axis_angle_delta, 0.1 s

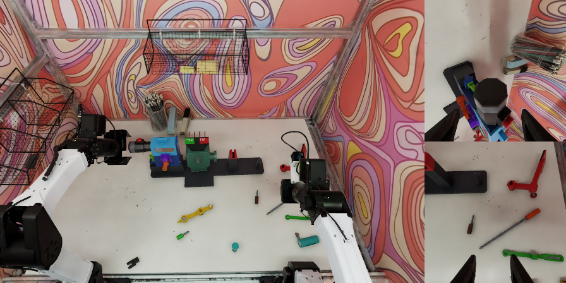R 256 -309 183, 61 0 -79, -1 -100 -1, 38. L 423 248 192, 62 -25 -75, 77 1 63, 71. Camera -129 -56 880, 64 0 -77, -1 -100 0

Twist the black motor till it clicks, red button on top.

right position: 0.0 0.0 0.0; rotation: 0.82 -0.39 -0.43 0.1; gripper: 3.8
left position: 0.4 -0.1 -0.4; rotation: 0.82 -0.09 0.57 0.5; gripper: 7.2
